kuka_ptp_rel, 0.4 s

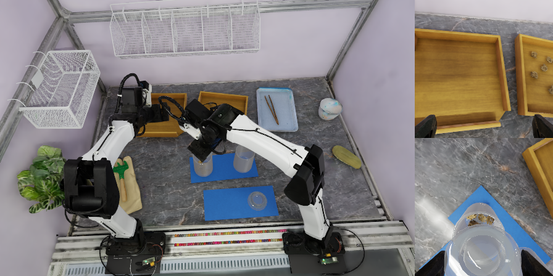R joints 53 118 119 -71 3 1, 285 69 173, 23 23 -95, 78 -62 4, 71. L joints -3 93 69 -17 9 -7, 461 253 164, 72 -20 -66, -8 -98 20, 90. Camera -126 38 888, 53 2 -85, 0 -100 -2

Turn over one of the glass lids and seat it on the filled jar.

R: PTP_REL {A1 0.15, A2 -0.84, A3 -5.72, A4 4.90, A5 0.21, A6 0.01}
R: GRIP(60.2)
L: GRIP(91.0)
